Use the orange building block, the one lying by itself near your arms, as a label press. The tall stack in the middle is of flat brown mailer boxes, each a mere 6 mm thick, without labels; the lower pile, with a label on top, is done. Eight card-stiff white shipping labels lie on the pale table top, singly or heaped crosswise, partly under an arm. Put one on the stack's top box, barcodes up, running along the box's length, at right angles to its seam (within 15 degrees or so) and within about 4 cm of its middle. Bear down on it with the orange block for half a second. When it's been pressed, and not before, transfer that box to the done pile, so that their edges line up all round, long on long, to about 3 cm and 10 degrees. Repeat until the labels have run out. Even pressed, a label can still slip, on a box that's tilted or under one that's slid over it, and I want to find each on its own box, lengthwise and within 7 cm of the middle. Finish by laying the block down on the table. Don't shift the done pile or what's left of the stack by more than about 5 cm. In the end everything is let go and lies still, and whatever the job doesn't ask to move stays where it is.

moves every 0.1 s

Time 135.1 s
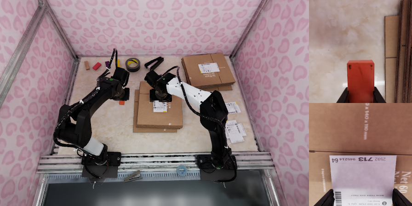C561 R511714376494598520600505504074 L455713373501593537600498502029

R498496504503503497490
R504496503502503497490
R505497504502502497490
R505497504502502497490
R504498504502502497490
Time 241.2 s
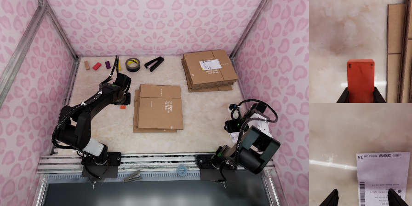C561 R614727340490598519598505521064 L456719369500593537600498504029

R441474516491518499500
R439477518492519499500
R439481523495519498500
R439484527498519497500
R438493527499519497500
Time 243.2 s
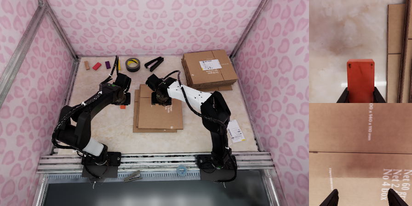C561 R513718374493598521600506504064 L456719369500593537600498504029

R504503503502502496500
R503503503502502496500
R503503502501501497500
R501503501
hold
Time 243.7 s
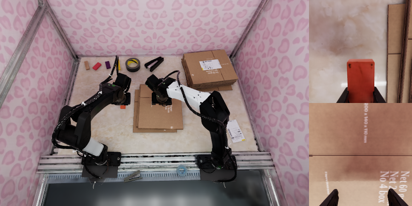C561 R514719375496598522600503502064 L456719369500593537600498504029

hold
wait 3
R503496499500499500500
R507492497499497500500
R524488490498495500506
R540484485498492501506
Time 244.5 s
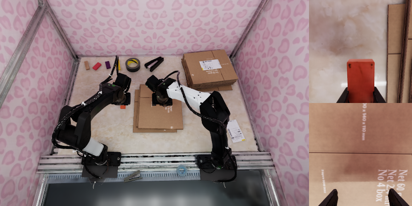C561 R517719372498598520600501505067 L456719369500593537600498504029

R561482475497490502512
R571480475497490503509
R575483473497489504513
R573488471496487503509
R572493469496486503511
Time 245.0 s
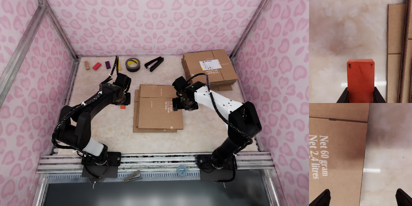C561 R548714363498599514599500511087 L456719369500593537600498504029

R571494468496484503507
R570497468499483503507
R569499469501482503500
R568503468503481503500
R566504469504479504500
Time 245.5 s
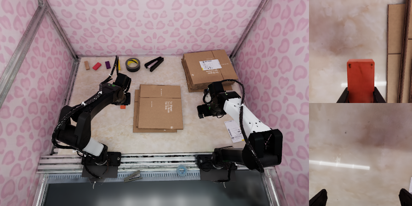C561 R581713353496599514598501519094 L456719369500593537600498504029

R565506470506479504500
R563506471507479503500
R560507472507482503500
R558506475507485503500
R543506481506491504500
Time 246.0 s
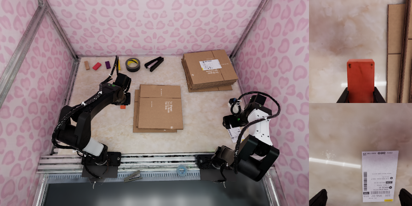C561 R611715342495598517597501523094 L456719369500593537600498504029

R529506486504496504500
R511501497505495503500
R502497504506495502500
R497495506506496502500
R497496506506497502500
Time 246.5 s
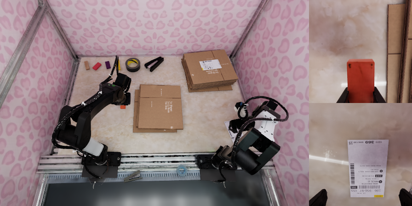C561 R619717337493598516597503524094 L456719369500593537600498504029

R497496506505498502500
R497496505505498502500
R497497505504499501500
R498497503503499501500
R499498502
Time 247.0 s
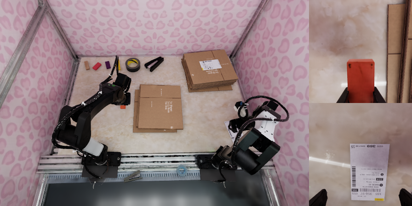C561 R618717339490598519596504526094 L456719369500593537600498504029

R500498501
hold
hold
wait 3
R505504502501500498500
R509507504503500496500
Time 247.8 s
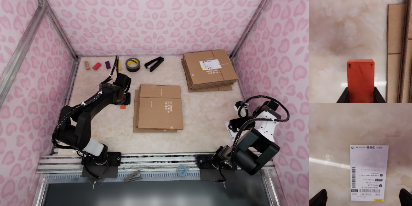C561 R618716339491597521596503526094 L456719369500593537600498504029

R513519504503500496500
R514531501502501497500
R509540497
R505542496499501501500
R500535496498500502500
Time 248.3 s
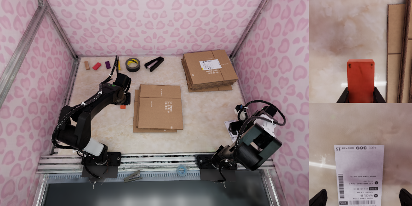C561 R622726339494597523597501524094 L456719369500593537600498504029

R497529496498500502500
R494523494497500503500
R491520491496500504500
R490517491496500504500
R489515490495500504500
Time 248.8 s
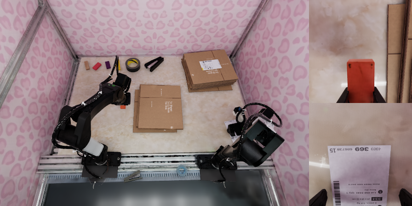C561 R622731338493597522597502524094 L456719369500593537600498504029

R491513491496500504500
R492512492496500504500
R492511492496500503500
R492510492496500503500
R492510492497500503500
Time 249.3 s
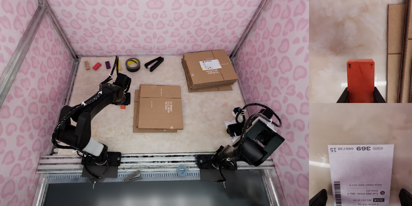C561 R622732338492597521597503524094 L456719369500593537600498504029

R492510492497500503500
R493508494497500502500
R496505496
R496505495498500502500
R496505495497500502500
R496505496497500502500
R496505496498500502500
R496505495498500502500
R496505495498500502500
R496505496498500502500
R496505496498500502500
R496505496498500502500
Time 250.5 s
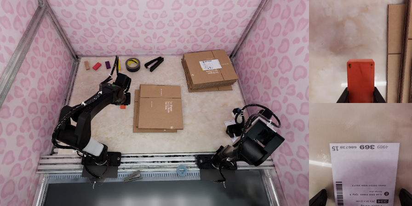C561 R621733337492597521597503524094 L456719369500593537600498504029

R496505496498500502469
R496504495497500502469
R494505493497500502483
R492505492496500503490
R489498489495501505490
R486492485493501506490
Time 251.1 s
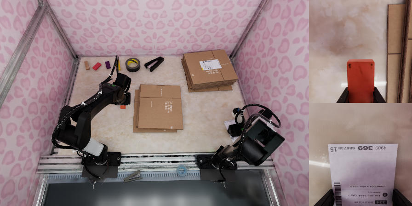C561 R621733338491597521597503524074 L456719369500593537600498504029

R483476485493505506490
R482461487493508505490
R474453501494513500490
R466453514495516497490
R448462522495517497490
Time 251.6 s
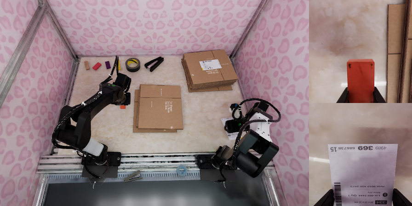C561 R610721338490598515598507519074 L456719369500593537600498504029

R441468525495520498490
R437472530498520497490
R436474535501520497490
R434480537503519496490
R432486539505519497490
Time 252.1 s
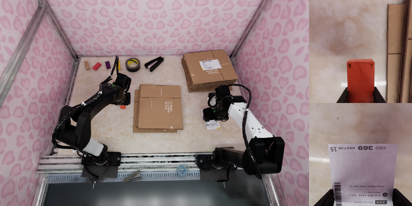C561 R579715349493599510599506515074 L456719369500593537600498504029

R431489538506518496490
R430489539507517497490
R428488542509515498490
R426489542510513499490
R425490540510511499490
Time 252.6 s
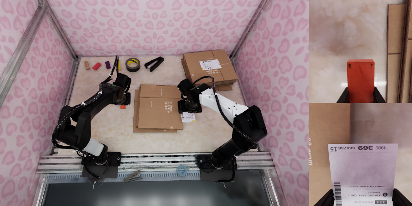C561 R547715360498599511600501507074 L456719369500593537600498504029

R425491539510510500490
R427492538510508501490
R430493536509507501490
R445492529508505501490
R458491523507503501490
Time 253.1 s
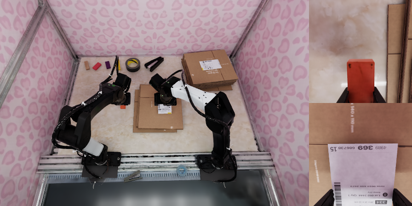C561 R517716372496598518600503504074 L456719369500593537600498504029

R480490513506502500490
R492489509505502500490
R498490506504502499490
R499490506504502499490
R498490507505502500490
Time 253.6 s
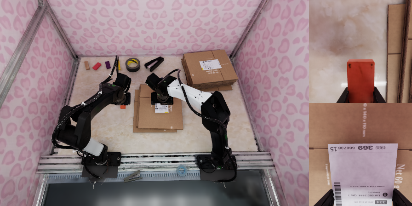C561 R515716373496598518600503504074 L456719369500593537600498504029

R497491507505502500490
R497492506504501500490
R497493505503501500490
R498496503
hold
